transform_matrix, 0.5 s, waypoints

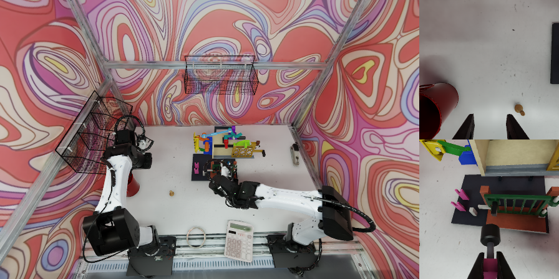R 246 1 160, 74 20 -64, 11 -98 -17, 12. L 309 347 200, 40 -5 -91, -1 -100 5, 32. Camera -123 65 890, 64 -2 -77, -2 -100 1
right matrix: 0.663 0.113 0.740 0.246 -0.056 -0.978 0.199 0.001 0.746 -0.173 -0.643 0.160; gripper: 0.012
left matrix: 0.915 -0.007 0.403 0.309 0.013 -0.999 -0.048 0.347 0.402 0.050 -0.914 0.200; gripper: 0.032

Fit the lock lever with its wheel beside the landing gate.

right matrix: 0.494 0.219 0.841 0.245 0.102 -0.976 0.195 0.092 0.863 -0.011 -0.504 0.173; gripper: 0.000
left matrix: 0.915 -0.008 0.403 0.309 0.013 -0.999 -0.049 0.347 0.403 0.050 -0.914 0.200; gripper: 0.033
